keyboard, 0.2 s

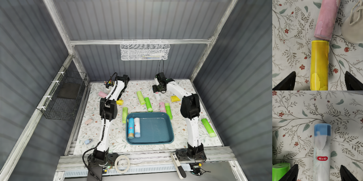R 202 805 673, -10 88 47, 98 -1 22, 70. L -182 800 595, -46 88 13, 29 1 96, 75. Camera 908, 0 77 63, 100 0 0

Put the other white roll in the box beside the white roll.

R> a1 f29 w9 i1
